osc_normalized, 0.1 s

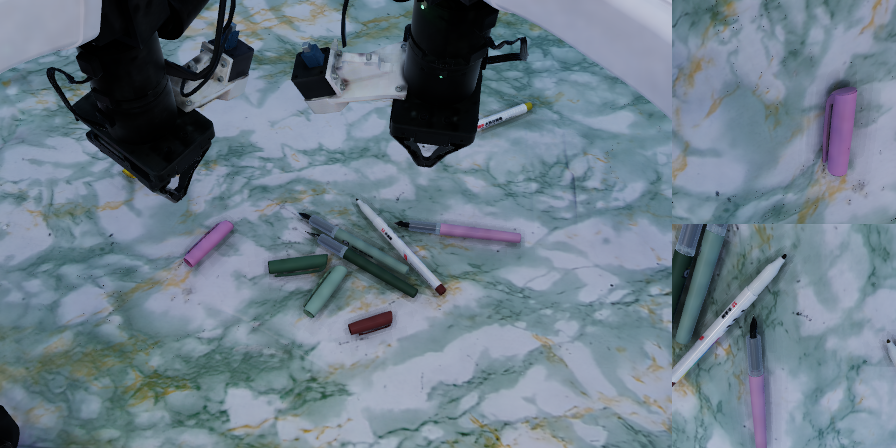R 315 -33 125, 3 1 -100, 100 -5 3, 31. L 271 200 98, -1 0 -100, -56 -83 0, 40. Camera -109 9 707, 49 5 -87, 10 -100 0

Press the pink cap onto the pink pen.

[0.000, 0.000, 0.000, 0.005, 0.000, 0.000, 0.36, 0.000, 0.000, 0.000, 0.000, 0.000, 0.000, 0.19]
